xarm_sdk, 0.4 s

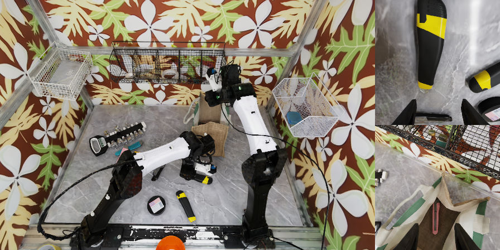R 508 -159 305, 64 31 -70, 46 -89 2, 43. L 251 -61 75, -2 5 -100, -98 17 2, 55. Camera -120 -56 886, 63 0 -78, 1 -100 0
right.set_servo_cartesian([507.6, -158.9, 305.4, 178.0, -45.6, 28.5])
right.set_gripper_position(403)
left.set_servo_cartesian([250.6, -61.1, 74.7, 178.6, 2.8, -100.1])
left.set_gripper_position(509)

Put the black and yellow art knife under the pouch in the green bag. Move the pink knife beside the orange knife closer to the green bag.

right.set_servo_cartesian([428.6, -137.8, 317.1, 167.7, -37.8, 39.8])
right.set_gripper_position(397)
left.set_servo_cartesian([268.8, 6.3, 89.5, 182.2, 1.8, -82.4])
left.set_gripper_position(514)
